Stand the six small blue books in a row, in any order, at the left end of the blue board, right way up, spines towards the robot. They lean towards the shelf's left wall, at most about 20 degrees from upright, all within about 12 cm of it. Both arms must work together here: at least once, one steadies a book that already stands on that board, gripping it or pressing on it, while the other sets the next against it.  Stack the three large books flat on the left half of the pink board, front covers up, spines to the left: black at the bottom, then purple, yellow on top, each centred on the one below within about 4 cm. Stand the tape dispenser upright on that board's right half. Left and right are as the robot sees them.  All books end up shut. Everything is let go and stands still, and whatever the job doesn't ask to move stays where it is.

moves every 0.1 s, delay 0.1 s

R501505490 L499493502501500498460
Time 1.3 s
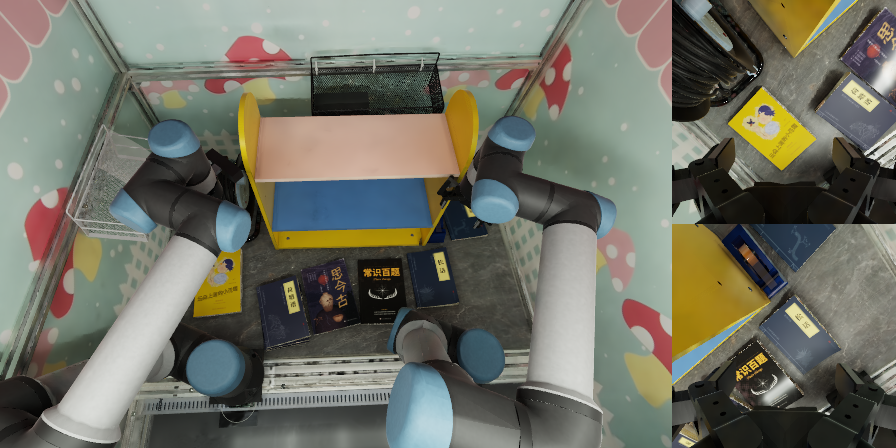C562 R581692359499600498579500439085 L432689354500600502578501438085

R501510480 L498486504503501497460
R495521464500498500500 L496467508507502493460
R488528456500496500500 L495454512510502490460
R468537461500490500500 L493441515512502486460
R452539472500485500500 L493440516513503486460
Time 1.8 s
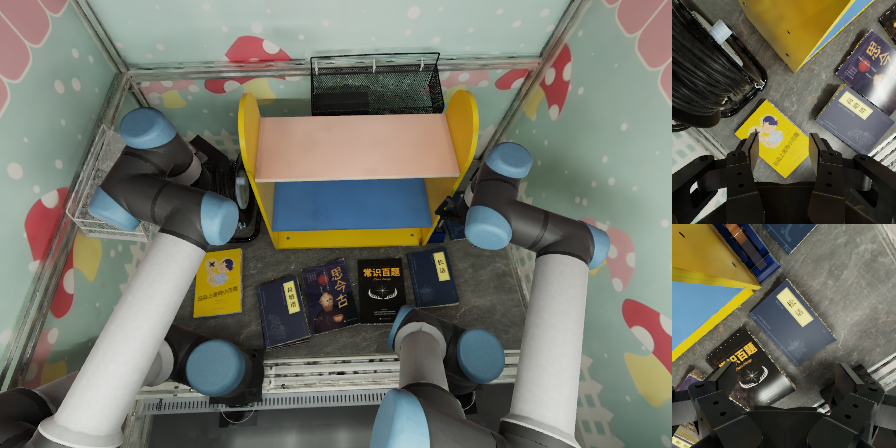C562 R578701345499600498582500442085 L430674358512599512577499436034

R438542481500481500500 L495439517514504485470
R436542481500481500500 L498441518515504485486
R436543482500481500500 L503445519516503483500
R436543482500481500500 L507448520517503482500
R436543482500481500500 L514451522518504480500
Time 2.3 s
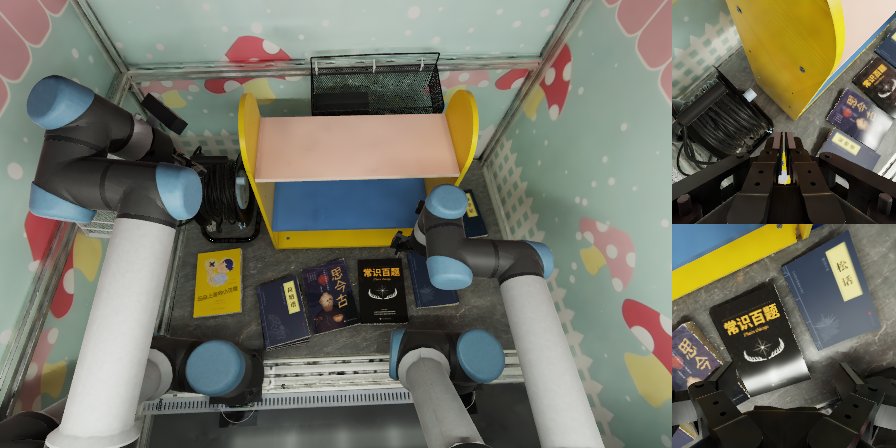C562 R550719337500600499595500469085 L429648365536587534573497432004

R436543482500481500500 L518453524520505479500
R437544482500481500500 L523456525521505478496
R437544481500481500500 L525458524521505477514
R437544481500481500500 L526462524520505478500
R437543481499481499500 L525466523519505479500
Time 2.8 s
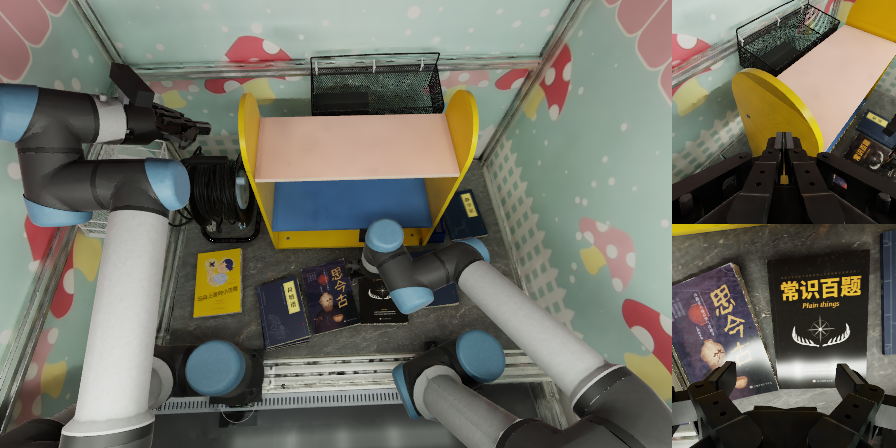C562 R522738328499600500600501499085 L439627376563555555566498425013

R443540483499482499500 L524478523515504483491
R449536484500484499500 L524487521512503486486
R465525489500489500500 L523502520507501492486
R477517492500493500500 L523511518504501495500
R491507497 L520519516
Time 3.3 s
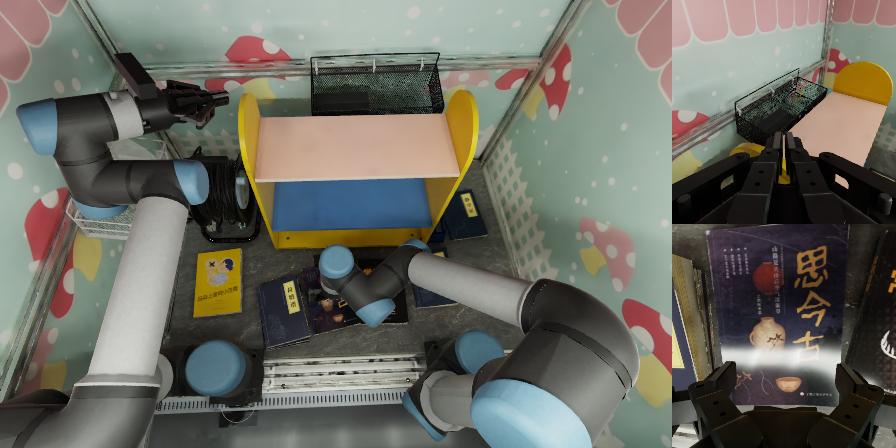C562 R502751322500600500598500520085 L448620385573532560563501422004

R496504497 L518519514
L512515510
L508511507
L504507503
L502505502
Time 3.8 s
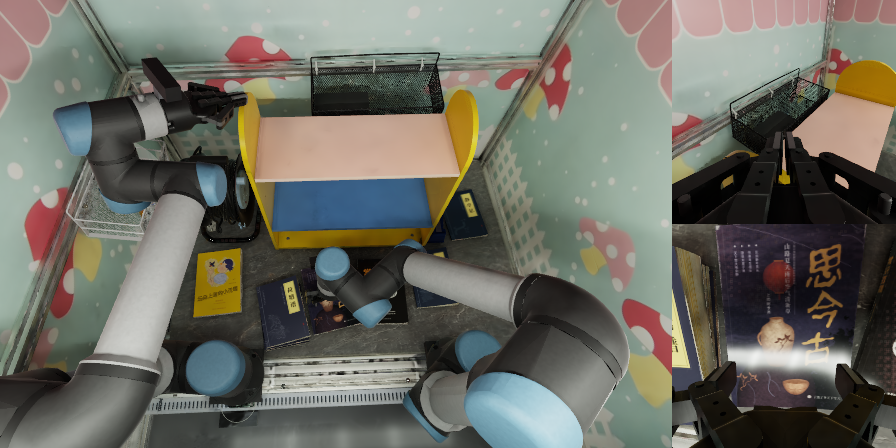C562 R500752322500600500598500521085 L454626390574530560563501422004

L501504501
L500503500
L500503500
L500503500
hold
hold
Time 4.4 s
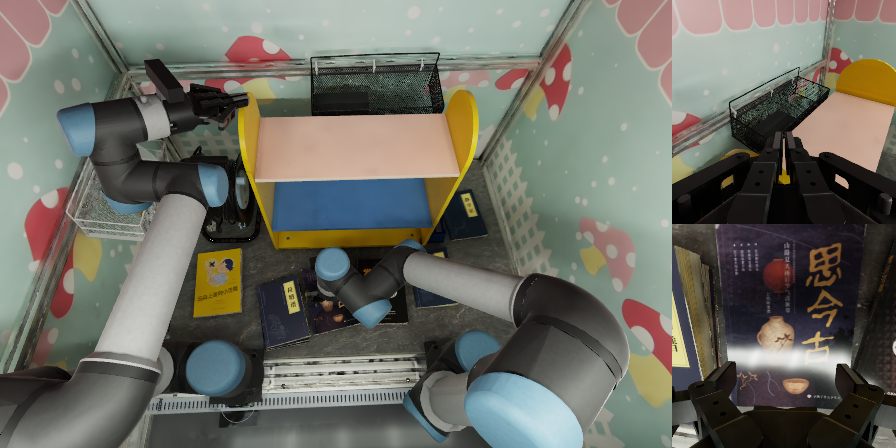C562 R501752322500600500598500521085 L455626391574531560563500422004

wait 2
R500506504 L500502500
R499511508500499500500 L500504500
R499521514 L500505500
R498527517500498499500 L500506500
R499529513 L500506500
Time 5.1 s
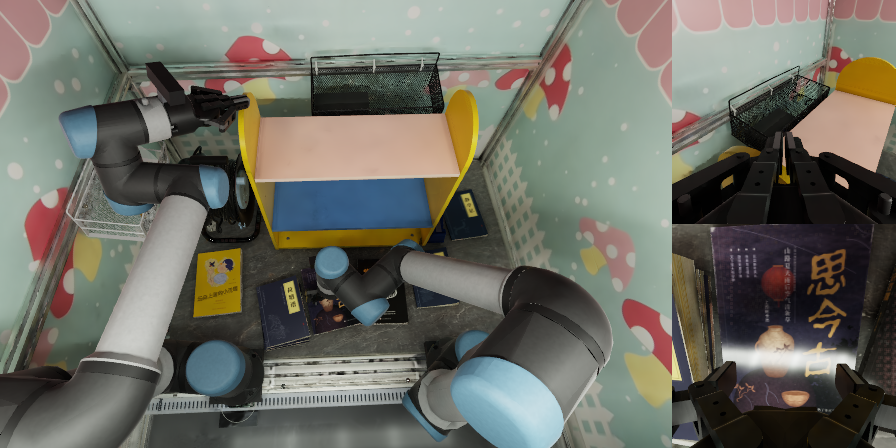C562 R500759325500600500597500522085 L455628390574531560563500422004

R499526507 L500506500
R500516502 L500504501
R500510502 L500502501
R501505501
R501505501
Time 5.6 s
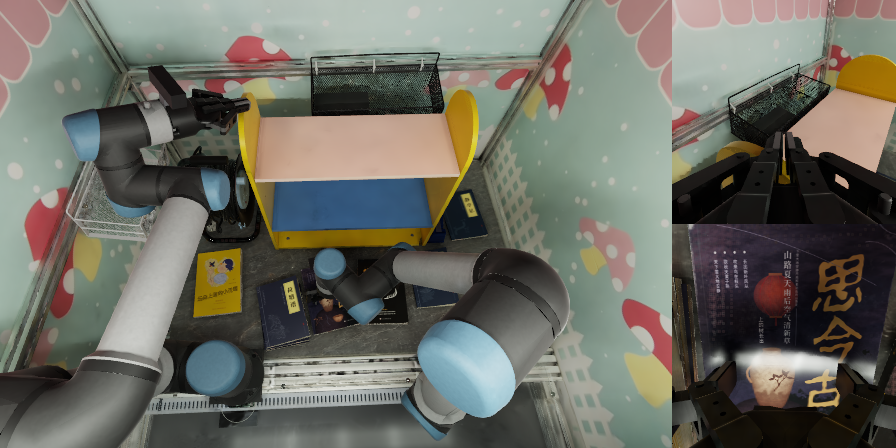C562 R500766327501600500597499523085 L455630390574531560563500422004

R500504501
R500502501
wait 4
R503501503500503500500 L500501500
R505501505500506500500 L500503500
R507501507500509500500 L500504500
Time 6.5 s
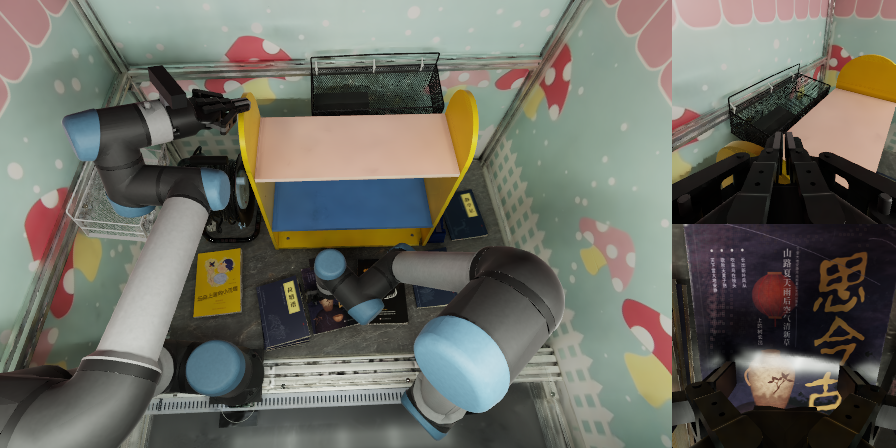C562 R500767327501600500598499520085 L455630391574531560563500422004

R508500508500510500500 L500505500
R508500508500510500500 L500505500
R508500508500510500500 L500504500
R508500508500510500500 L500504500
R508499508500510500500 L500505500
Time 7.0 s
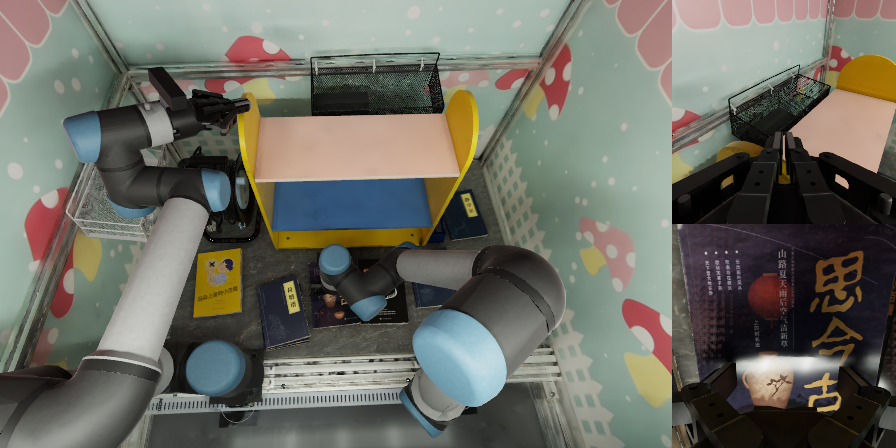C562 R503767330501600500600499507085 L455630390574530560563501422004

R507492506500508500500 L500505500
R505486504500505500500 L500504500
R502480499 L500504500
R500479495 L500505500
R498482480 L500504500
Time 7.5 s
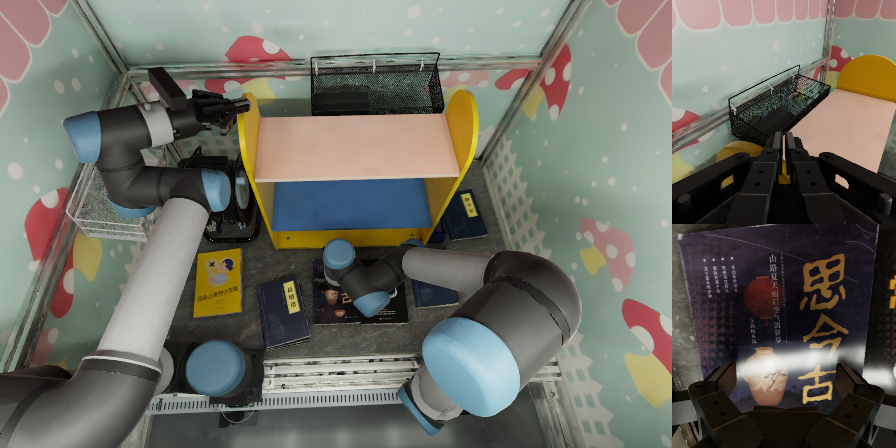C562 R505762331501600499600499498085 L455630390574530560563501422004

R497487469 L500504500
R496494453501499501500 L500504500
R496498446501498501500 L500504500
R497501446 L500504500
R497500453500498500500 L500504500
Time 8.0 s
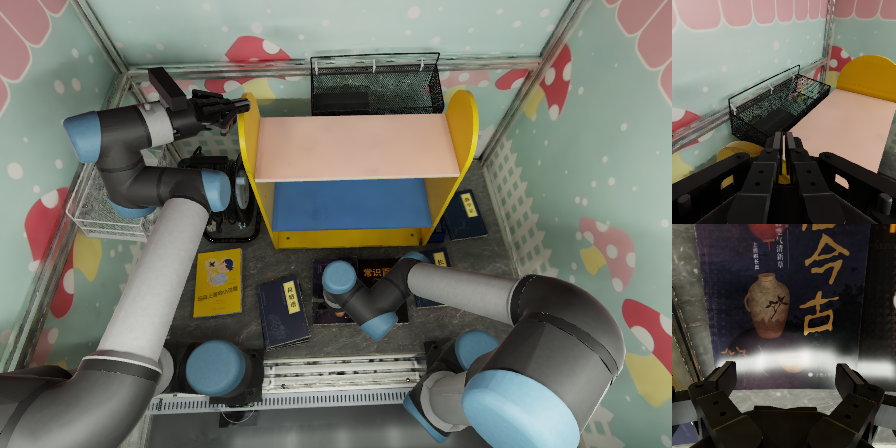C562 R505759313501600500600499499085 L455630390574530560563501422004

R498500468 L500504500
R498499479 L500504500
R499499492 L500504500
R499499497 L500504500
L500504500
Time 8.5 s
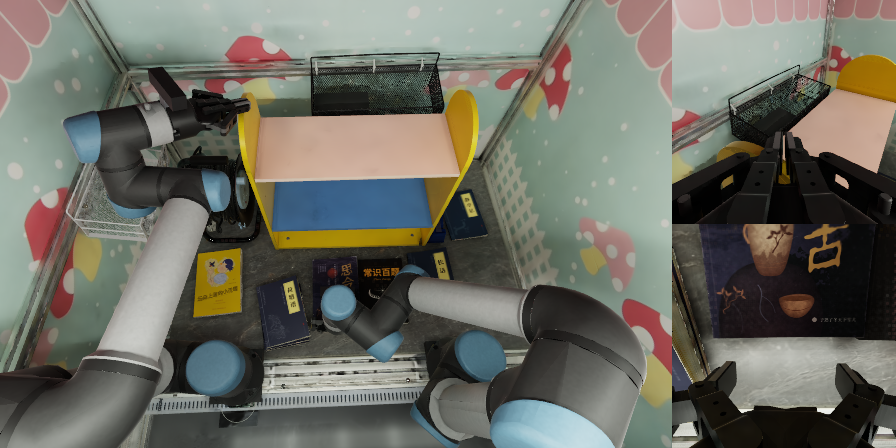C562 R505760301501600499600499501085 L455630390574530560563501422004

L500504500
L500504500
L500504500
L500504500
L500504500
R500503500 L500506500
R502508500500499501500 L500507500
R505517500500498500500 L500507500
R507524500 L500507501
R506522500500498500500 L500507501
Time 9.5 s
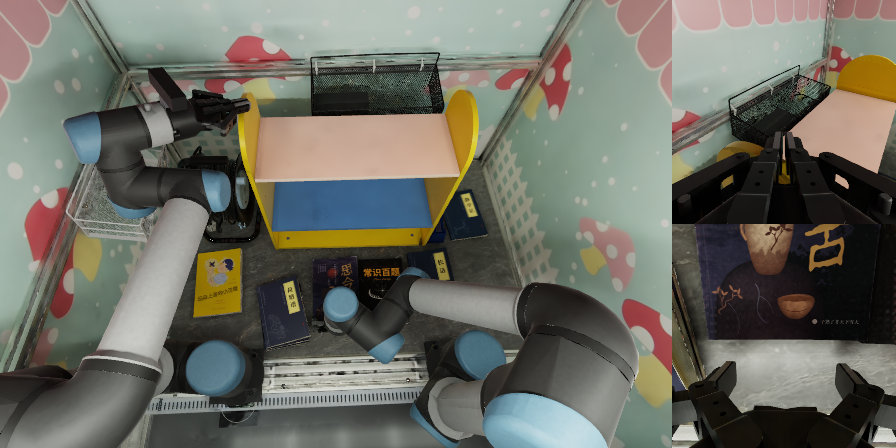C562 R506764301500600500600500503085 L455630390574530560563502422004

R505517500 L500507501
R503508501 L500507500
R502504500 L500507500
L500507501
L500507501
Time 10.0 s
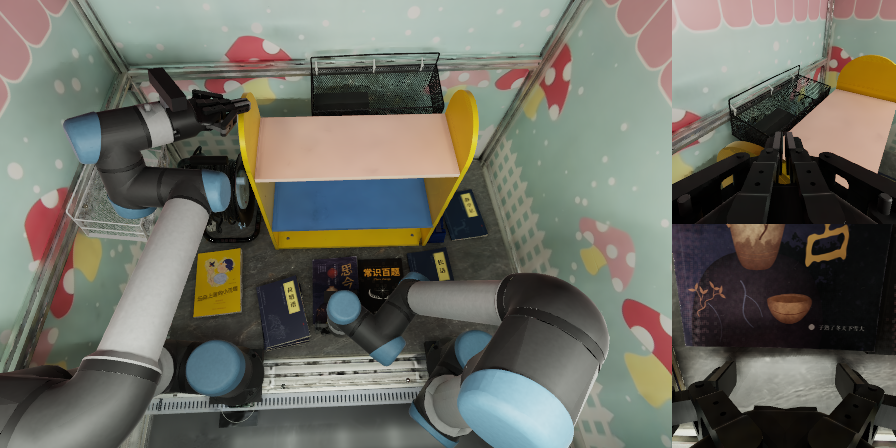C562 R507768301500600500600500504085 L455630390574529560563502422004

L500507501
L500507500
L500507500
L500507501
R500502500 L500507501
R500502500 L500507501
R500503500 L500507500
R500502500 L500507500
R500503500 L500507501
R500503500 L500507501
R500503500 L500507501
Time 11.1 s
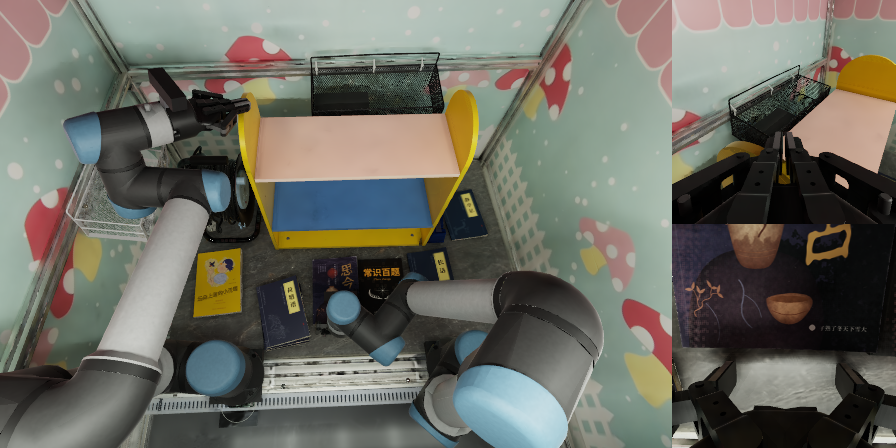C562 R507769302500600500600500504085 L455630390574529560563502422004

R500500500 L500507500
R500500500 L500507501
R500499500 L500507501
R499499500 L500507501
R499497500 L500507500
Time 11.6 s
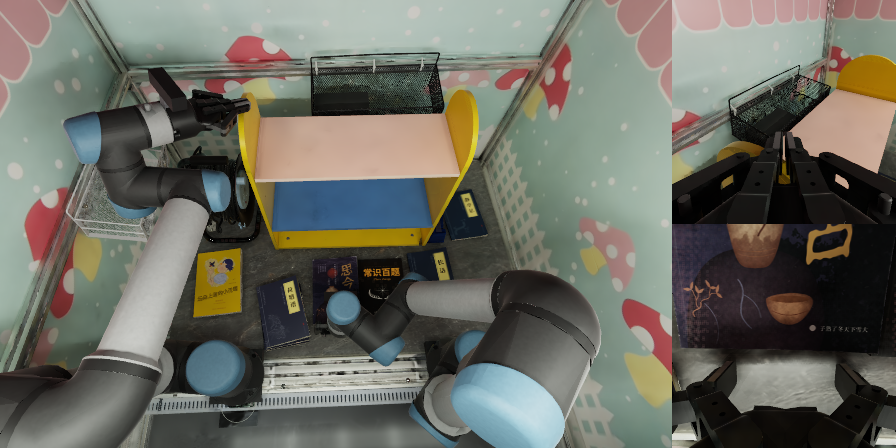C562 R507769301500600500600500504085 L455630390574529560563502422004

R499497500 L500507500
R499496501 L500507501
R499497501 L500507501
R499498501 L500507501
L500507500
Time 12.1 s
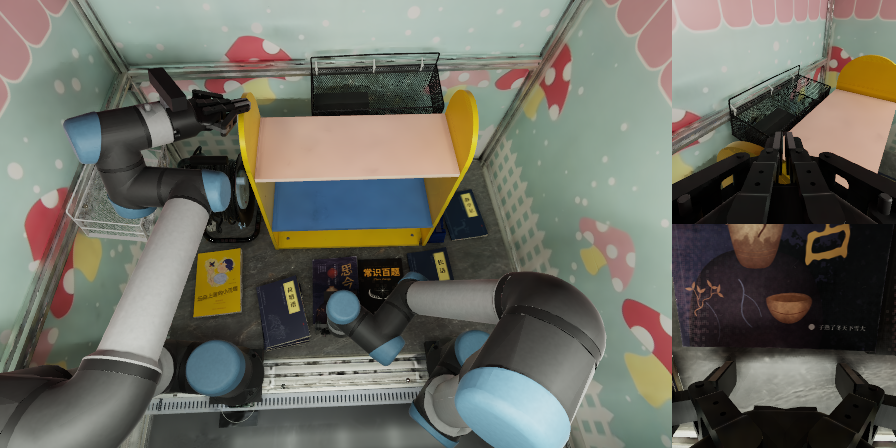C562 R507769301500600499600500504085 L455630390574529560563502422004

R499498502 L500507501
R499498504 L500507501
R499498509 L500507501
R499497514501500500500 L500507500
R500498522502499500500 L500507501
R500500527 L500507501
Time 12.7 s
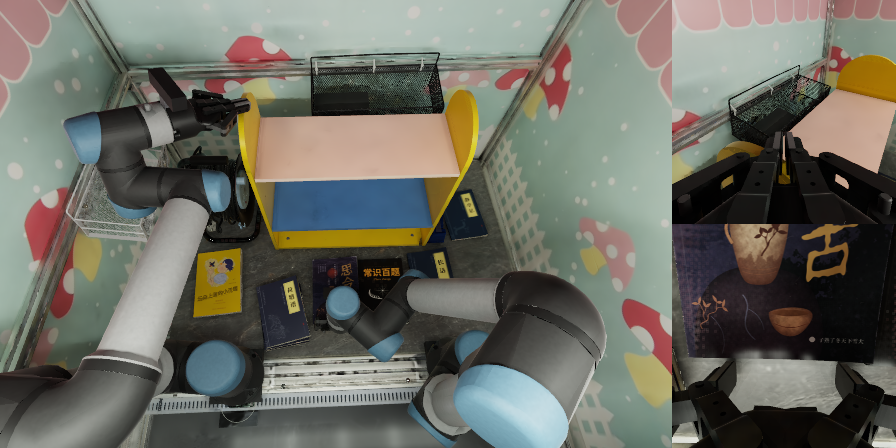C562 R507768306500600501600500504085 L455630390574529560563502422004

R501501528502499500500 L500507501
R500501526502499500500 L500507500
R500501519 L500507501
R500501513 L500507501
R500501506 L500507501
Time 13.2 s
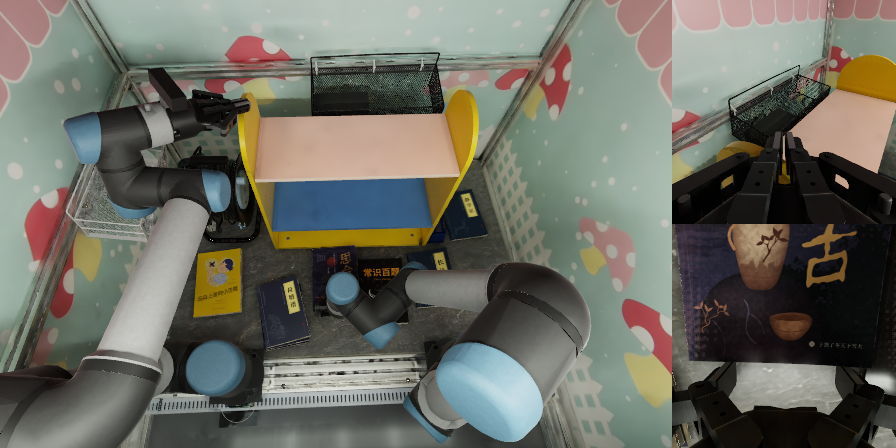C562 R507768316500600503600500505085 L455630390574529560563502422004

R500500503 L500507500
L500507501
L500507501
L500507501
L500507500
L500507501
L500507501
R500501501 L500507501
R500501502 L500507501
R500500503 L500507501
R500500500 L500507501
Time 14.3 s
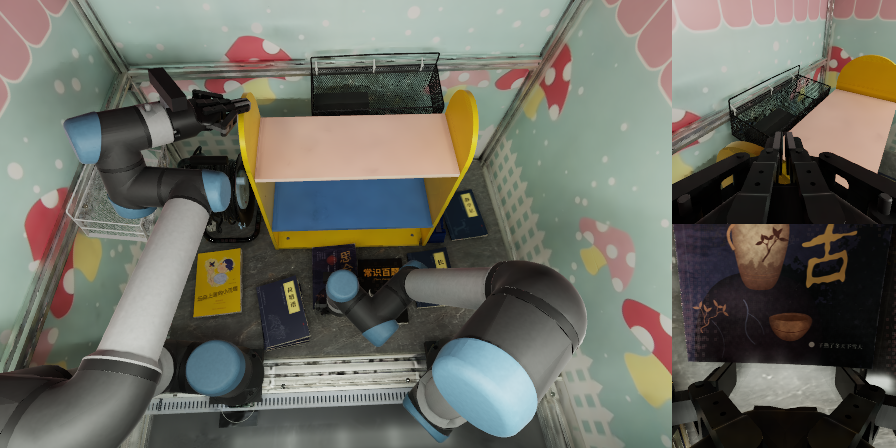C562 R507768316500600503600500506085 L455630390574529560563502422004

L500507501
R500500499 L499507501
L499507501
L500507501
L500507501
L500507501
R501501501 L499507501
R501503502501499500500 L499507501
R501502502502499499500 L500507501
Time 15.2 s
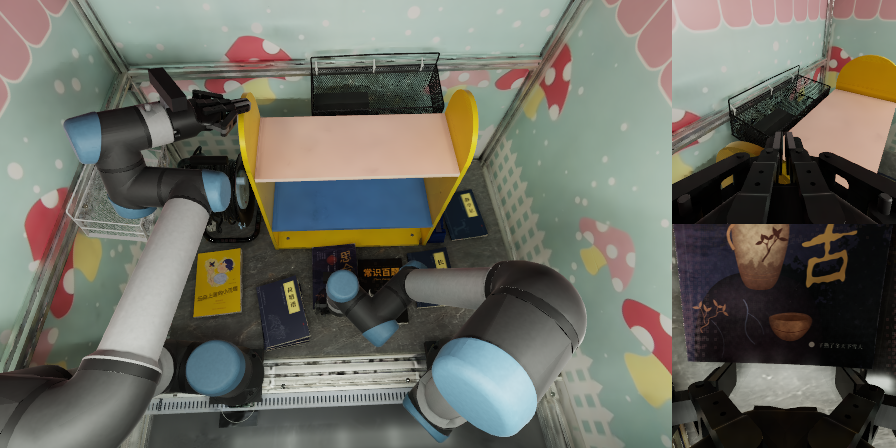C562 R507768317500600503600500506085 L455630390574529560562502422004

R501500501504499499500 L500507501
R501496501505499499500 L500507501
R500495500506498499500 L499507501
R500492500506498498500 L499507501
R500490500506498498500 L500507501
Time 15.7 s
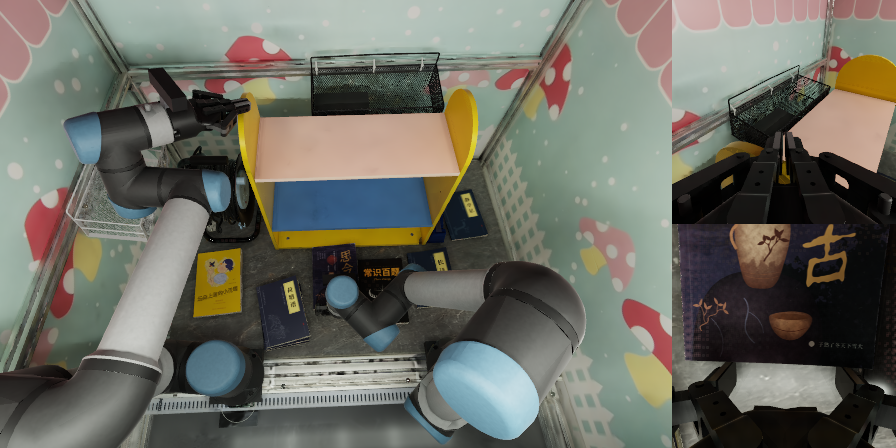C562 R507768317501600509600498508085 L455630390574529560562502422004

R500489501506498497500 L500507501
R500489501506498497500 L499507501
R500490502509499496500 L499507501
R500490503511500496500 L499507501
R499492504514501495500 L499507501
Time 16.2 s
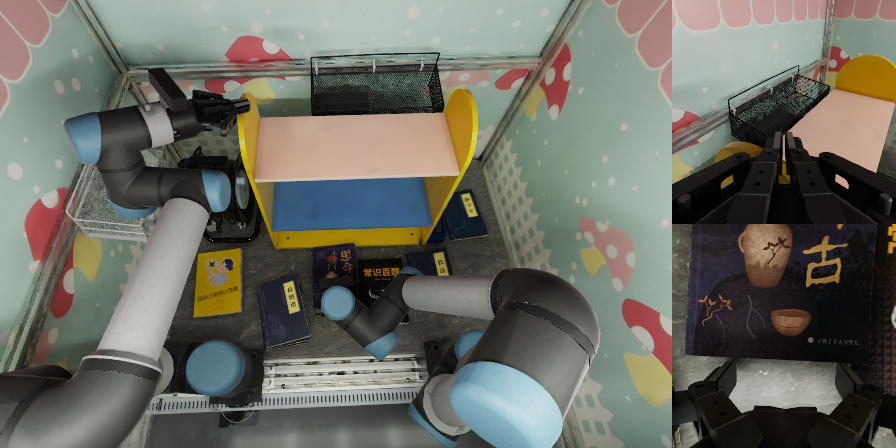C562 R507764317506597522599492509085 L455630390574529560562502422004

R499492505515502495500 L499507501
R499494505517502495500 L500507501
R499494505517502496500 L499507501
R499496505518502497500 L499507501
R499496505518502498500 L499507501
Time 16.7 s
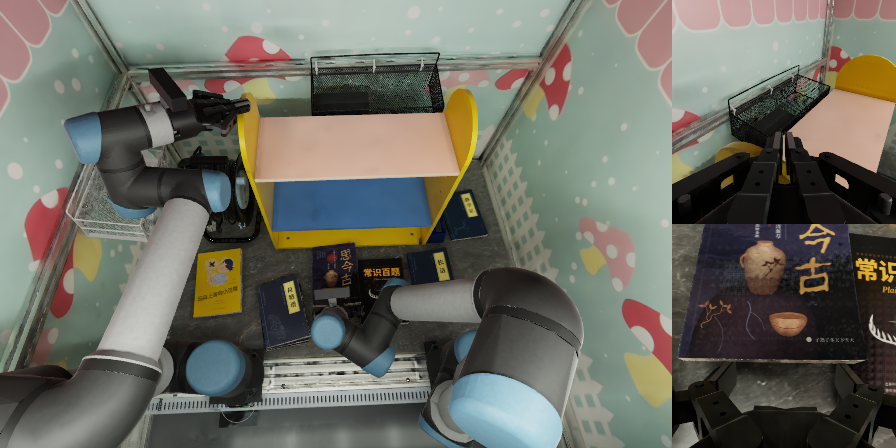C562 R507761319513588545599484503085 L455630390574529560562502422004

R500497505519502499500 L500507501
R500497505519502498500 L500507501
R501498505520502498500 L499507501
R500498504520502498500 L499507501
R501499503520502498500 L499507501
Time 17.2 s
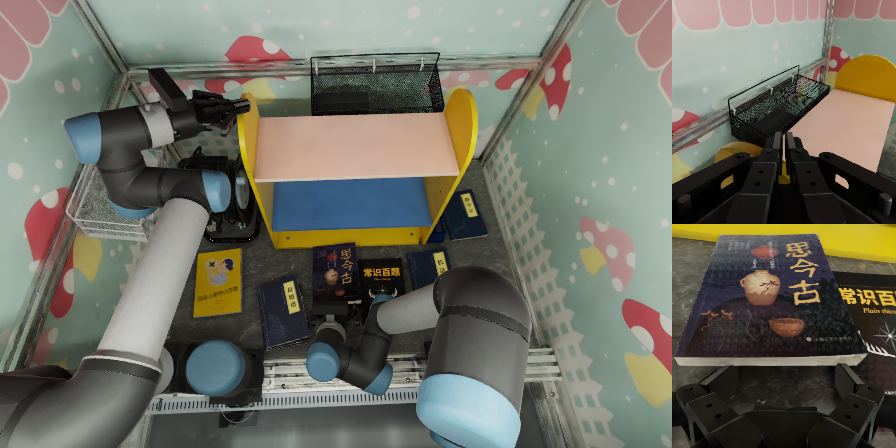C562 R507760321516570569598482495085 L455630390574529560562502422004

R500499502519503498500 L500507501
R501498501517504497500 L500507501
R500497500515505497500 L499506501
R501494500511504492500 L499506501
R501493500508503489500 L499507501
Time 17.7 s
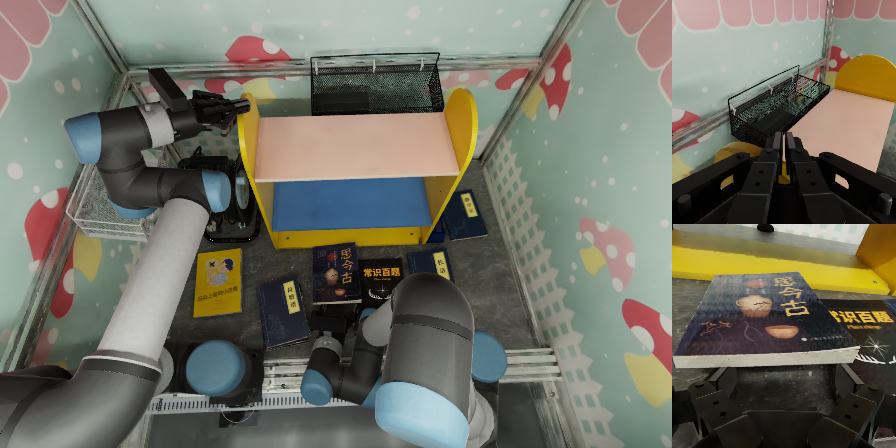C562 R508759321522551583597481486085 L455630390574529560562502422004

R504490501500500480500 L499506501
R505488501494497474500 L499506501
R503486506491486468500 L499507501
R499487511492477468500 L499506501
R493490512491469467488 L499506501
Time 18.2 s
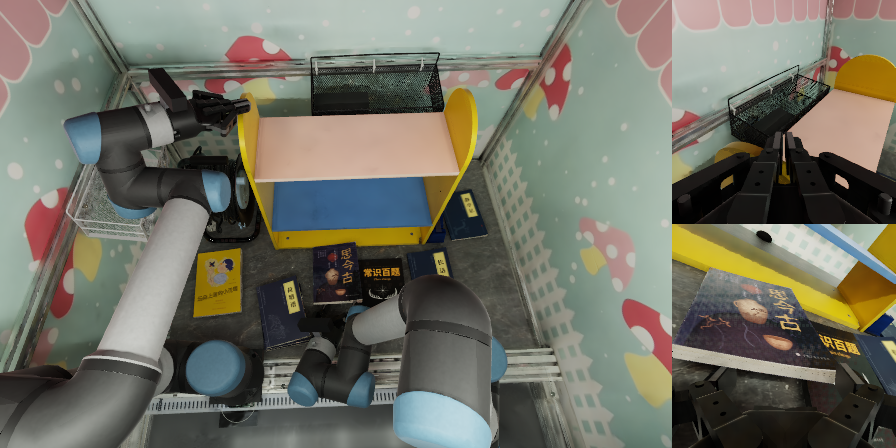C562 R509754323530542586582443499085 L455630390574529560562502422004

R490493510492470468488 L499506501
R492496505494479477488 L499506501
R492499504494478476482 L499506501
R489501502493475473482 L499506501
R488504502492470467468 L499506501
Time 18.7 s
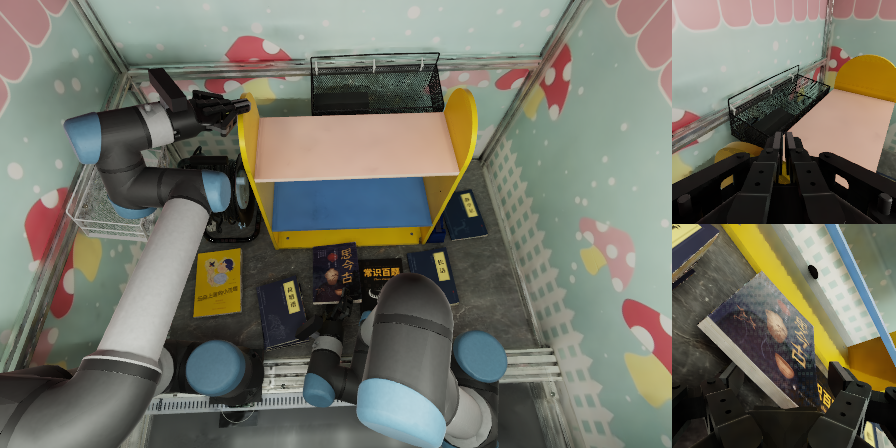C562 R504752326512541590546417532060 L455630390574529560562502422004

R490505500492472468481 L499506501
R494505500494477474477 L499506501
R496505500494481479491 L499506501
R498505499497489489460 L499506501
R500506497498496495468 L499506501
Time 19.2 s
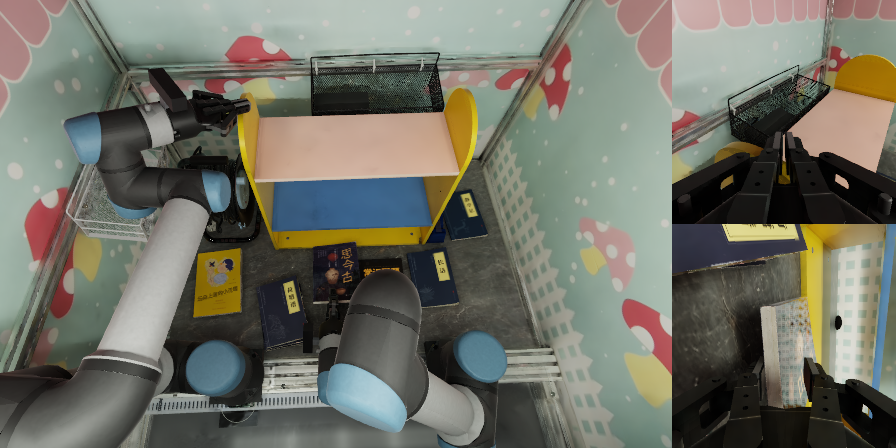C562 R501753326497547588498412547031 L455630390574529560562502422004

R501500498500500500469 L499506501
R501495500500500499484 L499506501
R500485503500500500484 L499506501
R500480505500500500485 L499506501
R500474506 L499506501
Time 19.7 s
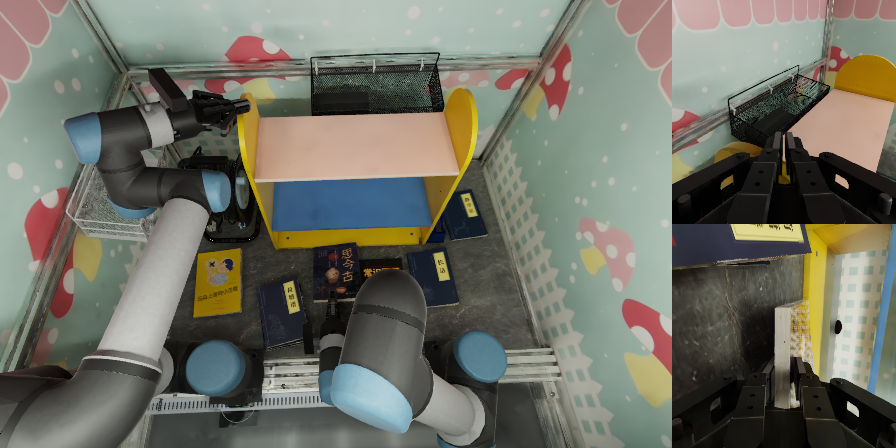C562 R501750326497547588499411546013 L455630390574529560562502422004

R500474507500500500487 L499506501
R500482504499500500487 L499506501
R500492502499500500488 L499506501
R500500500500499500489 L499506501
R500500500500500500489 L499506501
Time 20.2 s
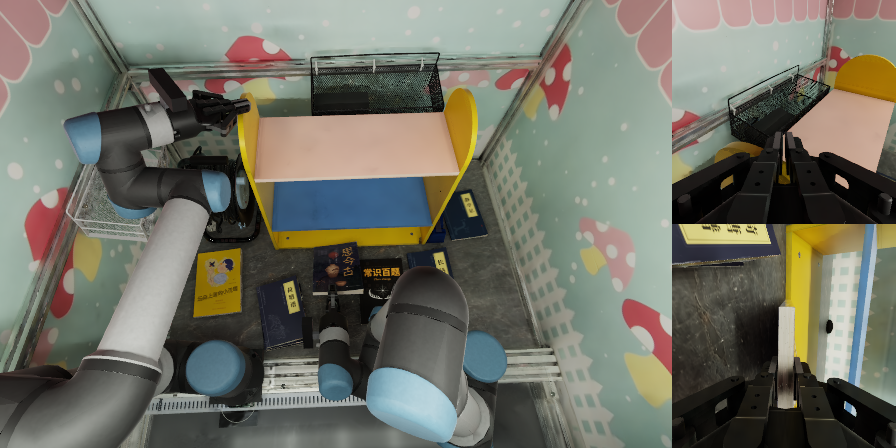C562 R501743328497547588498412547011 L455630390574529560562502422004

L499506501
L499506501
L499506501
L499506501
L499506501
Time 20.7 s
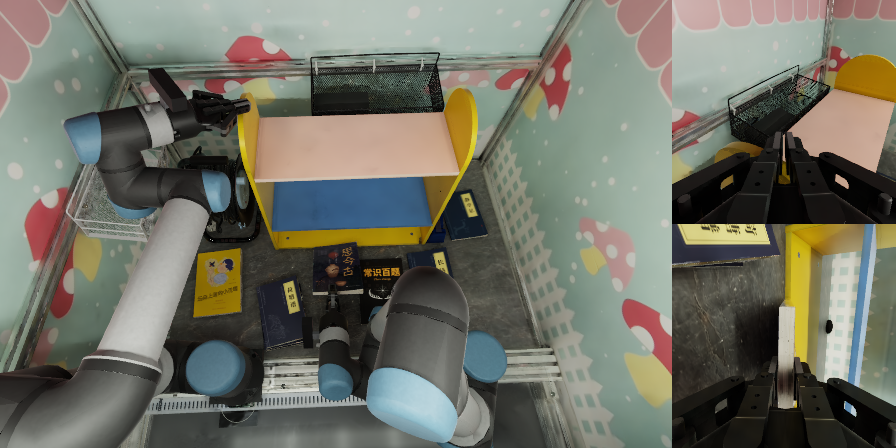C562 R501743328497547588498412547011 L455630390574529560562502422004

L499506501
R498493497501500500490 L499506501
R496485494503500500490 L499506501
R491464485506500500490 L499506501
R488450479508500500490 L499506501
R485434476510499501490 L499506501
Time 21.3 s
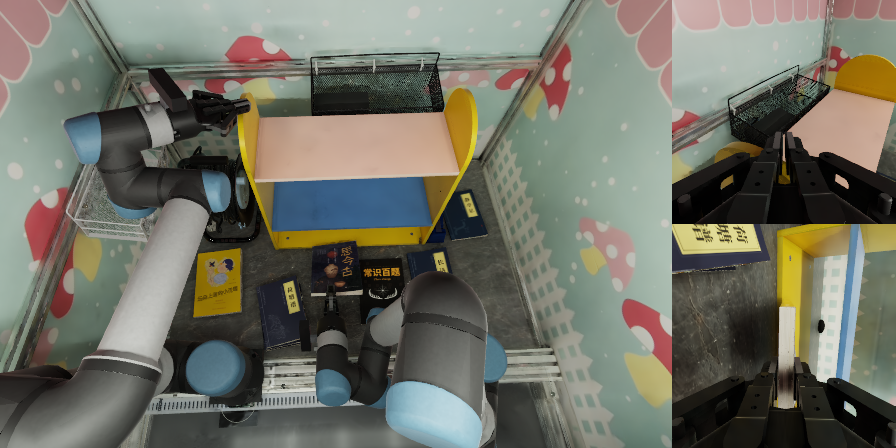C562 R499734323498542591497409542011 L455630390574529560562502422004

R485431479511499501490 L499506501
R485425484511500501490 L499506501
R485422489510500501490 L499506501
R486417494510500501490 L499506501
R486416497510500501490 L499506501
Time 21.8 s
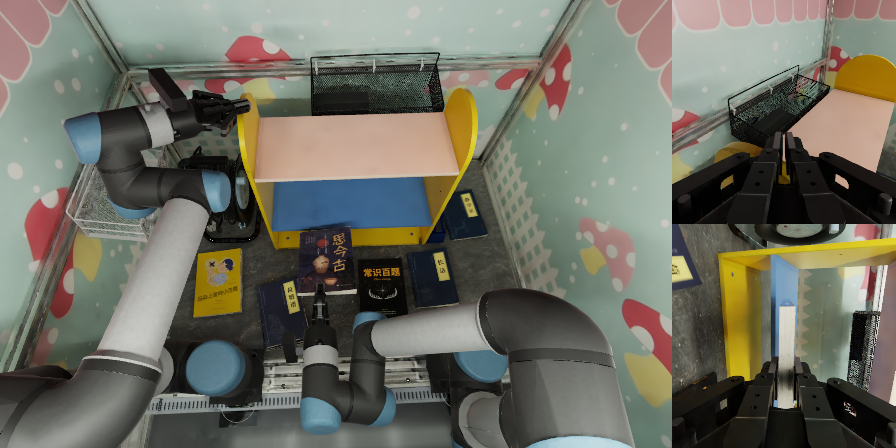C562 R493701316497527596498404527011 L455630390574529560562502422004

R487415498510500501490 L499506501
R487416498510500501490 L499506501
R492423501509500500490 L499506501
R496429505509501500490 L499506501
R508445515508502500490 L499506501
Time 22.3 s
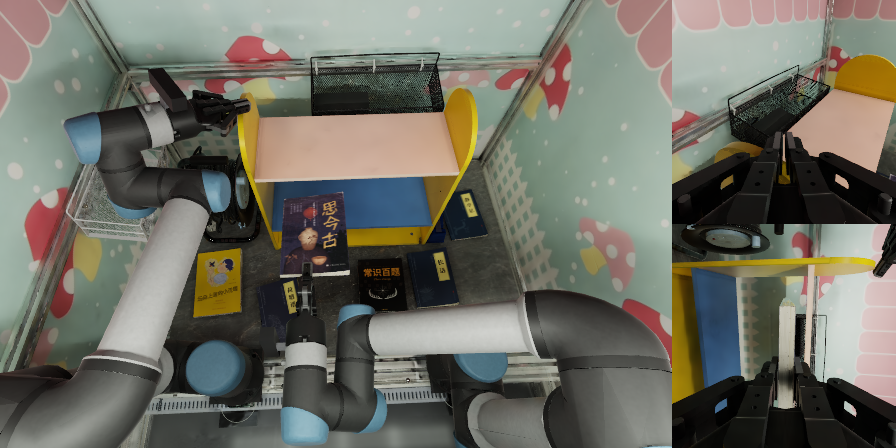C562 R488666317497513599499401513011 L455630390574529560562502422004

R516456522507503500490 L499506501
R530477534505505499490 L499506501
R537487540503506500490 L499506501
R547501548502507500490 L499506501
R550505550502507500490 L499506501
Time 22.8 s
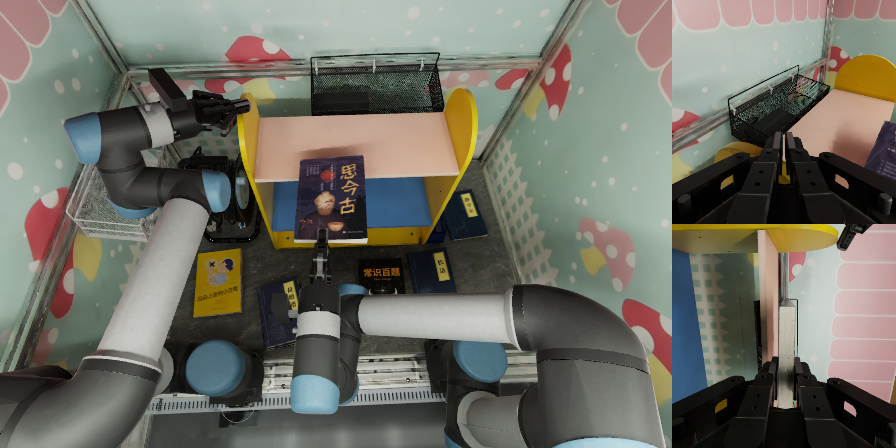C562 R500655332504505600500400505011 L455630390574529560562502422004

R553509553502507499490 L499506501
R552508552502507499490 L499506501
R552508551502507500490 L499506501
R551508550502507500490 L499506501
R541509540502506500490 L499506501
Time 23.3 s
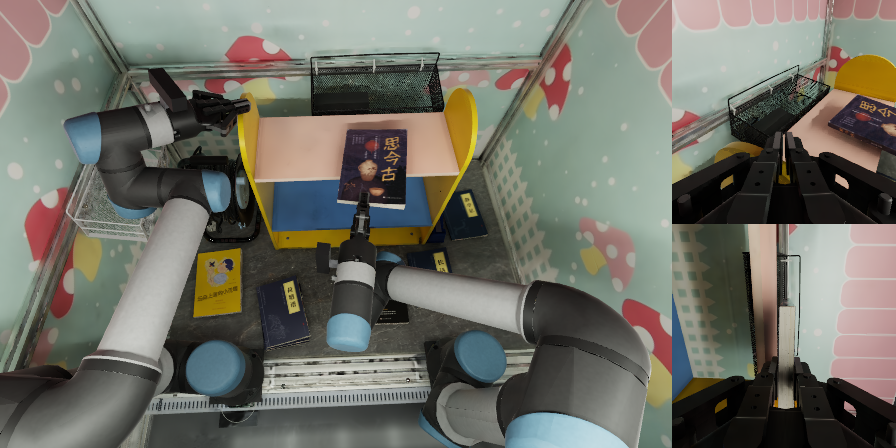C562 R522659356515502599500400502011 L455630390574529560562502422004

R531509531502504500490 L499506501
R516510515 L499506501
R508511508502501500490 L499506501
R501509501 L499506501
R500507501 L499506501
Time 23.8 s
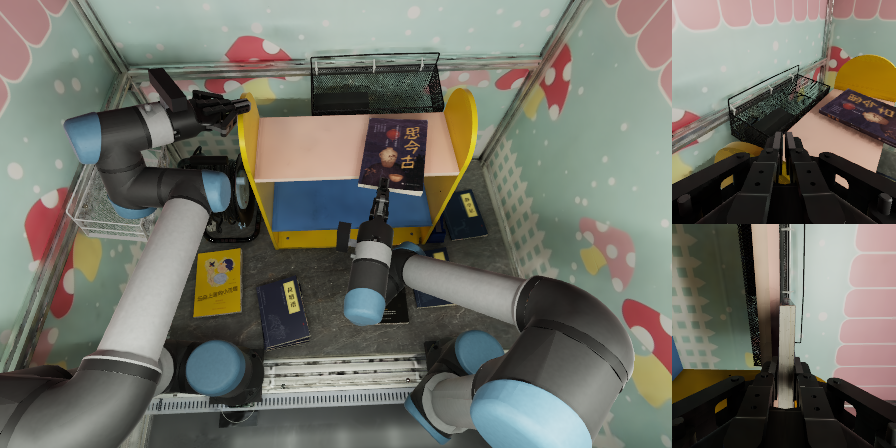C562 R530664365519499598500400499011 L455630390574529560562502422004

R500503500 L499506501
L499506501
L499506501
L499506501
L499506501
L499506501
L499506501
L499506501
R500500500500500500529 L499506501
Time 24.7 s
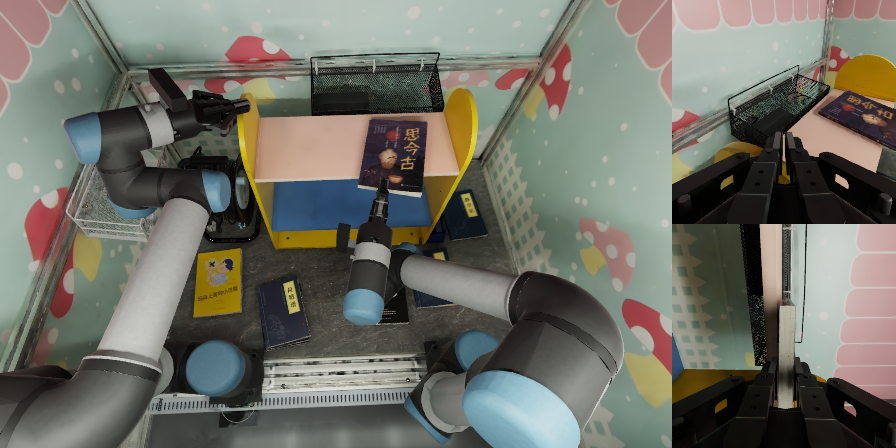C562 R530664365519499598500400499011 L455630390574529560562502422004

R500501499500500500529 L499506501
R500501499500500500529 L499506501
R500502498500500500518 L499506501
R497501489500500500505 L499506501
R495501480 L499506501
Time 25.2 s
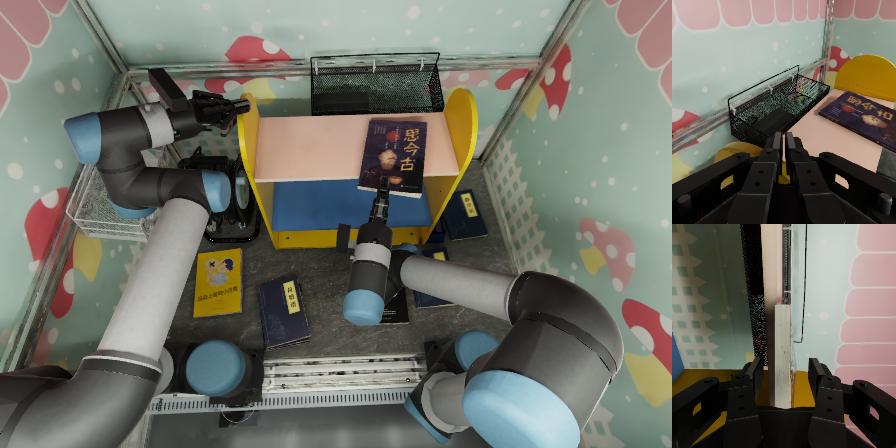C562 R530665364519499598500400499040 L455630390574529560562502422004

R493499472 L499506501
R494499471 L499506501
R495498477 L499506501
R497498485 L499506501
R499498493 L499506501
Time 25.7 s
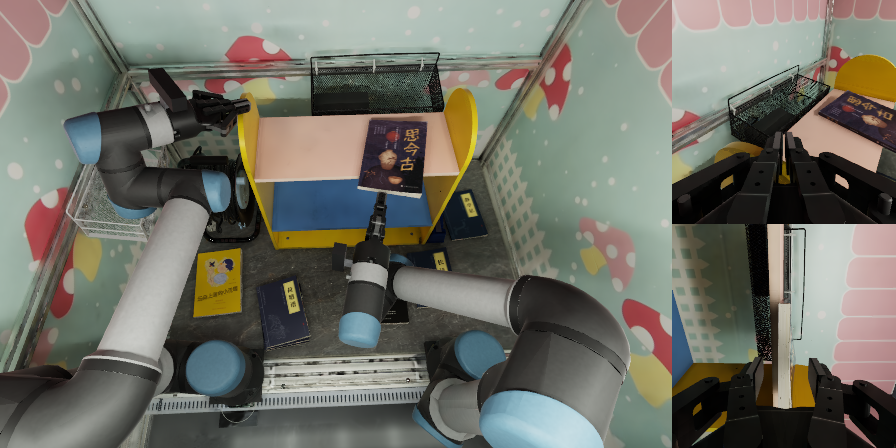C562 R528665353519499598499400499040 L455630390574529560562502422004

R500499497 L499506501
R500499499 L499506501
L499506501
L499506501
L499506501
L499506501
L499506501
R493502496498497500500 L499506501
R486504492496495500500 L499506501
R470511482491489502500 L499506501
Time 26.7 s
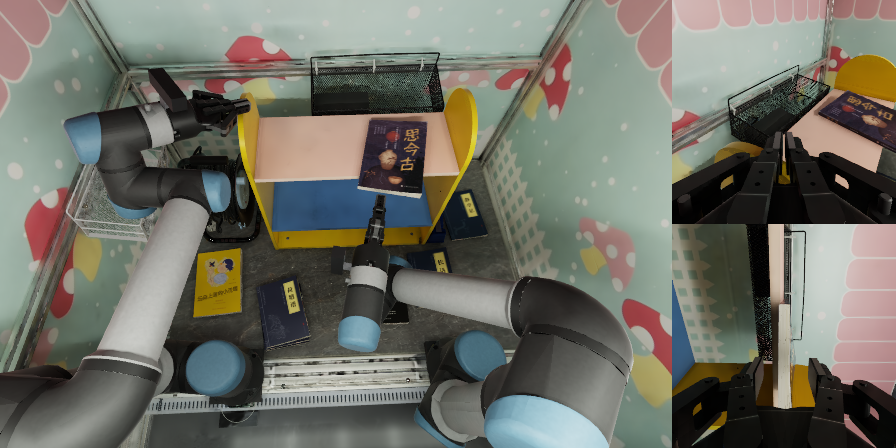C562 R526665352518501598499400501040 L455630390574529560562502422004

R459516476487485503500 L499506501
R460525472483488511540 L499506501
R469529475481495517540 L499506501
R485534480479506526540 L499506501
R494524488485507520531 L499506501
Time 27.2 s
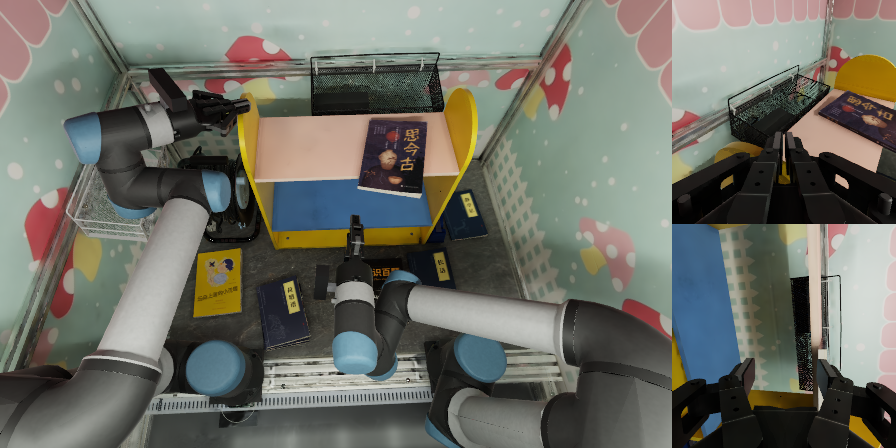C562 R511676340502528596515405528067 L455630390574529560562502422004

R501528490483512524518 L499506501
R501533489480515528505 L499506501
R502543485474521538500 L499506501
R506542488475524536500 L499506501
R510542491476526534500 L499506501
